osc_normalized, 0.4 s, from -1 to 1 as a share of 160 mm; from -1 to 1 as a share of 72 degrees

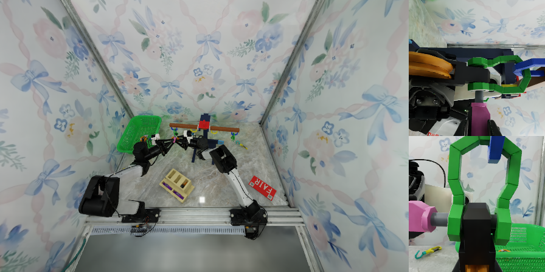R 418 140 192, 5 95 31, 100 -6 4, 21. L 365 143 239, 63 -78 -1, 2 0 100, 19. Camera -121 -56 898, 63 0 -78, 0 -100 0

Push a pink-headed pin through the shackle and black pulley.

[0.013, 0.002, 0.000, 0.007, 0.012, -0.014, 0.78, 0.069, -0.003, 0.001, -0.001, 0.002, -0.014, 0.82]
